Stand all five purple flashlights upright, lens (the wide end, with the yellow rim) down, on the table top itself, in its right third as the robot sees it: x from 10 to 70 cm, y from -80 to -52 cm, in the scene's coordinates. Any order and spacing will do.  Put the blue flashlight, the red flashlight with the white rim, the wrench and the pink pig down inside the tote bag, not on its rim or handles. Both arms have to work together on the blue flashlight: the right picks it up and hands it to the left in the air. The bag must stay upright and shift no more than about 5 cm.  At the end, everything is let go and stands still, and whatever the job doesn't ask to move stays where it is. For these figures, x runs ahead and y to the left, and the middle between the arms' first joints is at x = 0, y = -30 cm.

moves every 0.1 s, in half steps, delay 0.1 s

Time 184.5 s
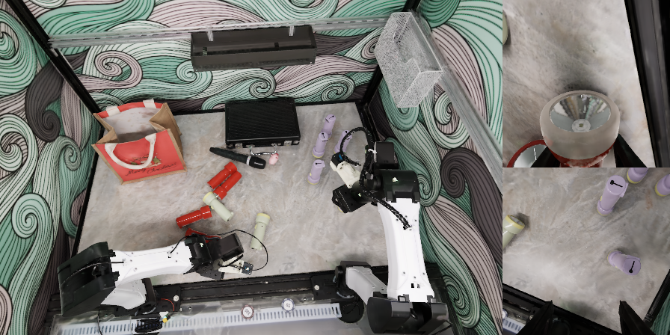C560 R562696336482593533588500548060 L471748302511598517477519405046

L504500504
hold
hold
hold
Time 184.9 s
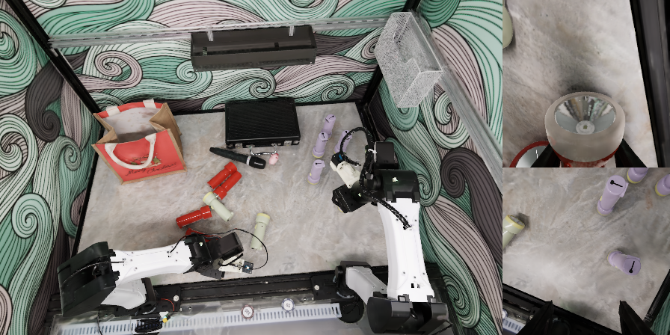C560 R562696336482593533588500548060 L472748303512598517478519404046

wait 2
L498488498
L496474496
L497450490
L499428488
L505414488
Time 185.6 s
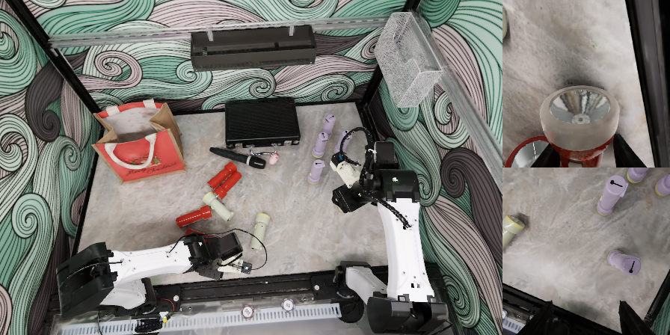C560 R562696336482593533588500548060 L471746302510598516477518404046

L499416486
L491432483
L487442483
L489458487
